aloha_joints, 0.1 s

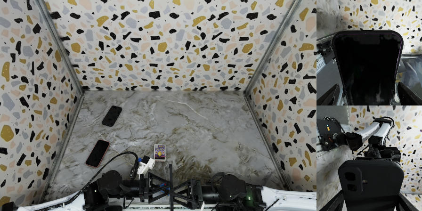R joints 80 39 19 15 -11 -90, 21 -1 240, 0 100 -9, 0 9 100, 74. L joints -67 32 13 20 23 -91, 42 26 239, 0 -100 0, 0 0 100, 83. Camera -138 62 889, 65 -1 -76, 0 -100 1
[-1.165, 0.562, 0.218, 0.341, 0.396, -1.590, 0.90, 1.397, 0.682, 0.333, 0.255, -0.187, -1.571, 0.80]

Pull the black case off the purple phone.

[-1.165, 0.562, 0.218, 0.341, 0.396, -1.590, 0.86, 1.390, 0.687, 0.333, 0.260, -0.194, -1.571, 0.54]
